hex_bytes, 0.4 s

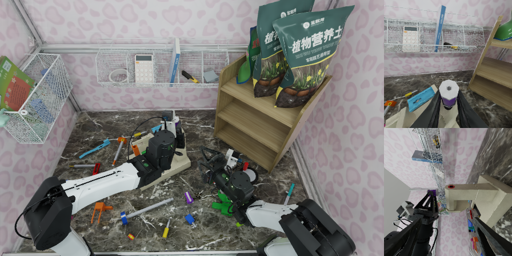R 29 677 432, -61 -6 79, -7 100 1, 94. L -68 607 527, 16 16 97, 99 -5 -15, 26. Camera 879, -1 77 64, 100 1 0

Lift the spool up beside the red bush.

8008008008008008000008008067FF8088057F6FFF
